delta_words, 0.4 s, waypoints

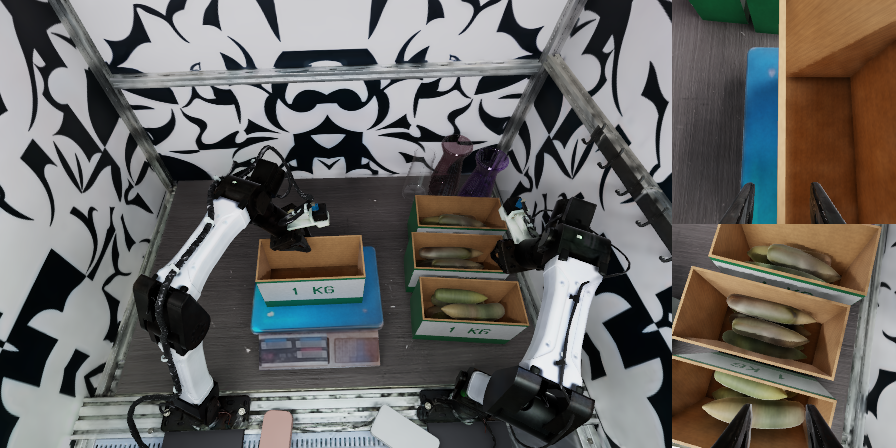R 366 688 394, -10 87 49, 98 0 20, 35. L -81 726 454, 56 83 3, 4 1 -100, 36. Camera 959, -1 82 57, 100 1 0

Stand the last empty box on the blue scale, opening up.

R right 0 open 1 L left 46 up 66 near 13 tipaway 3 ccw 10 tipright 4 open 1
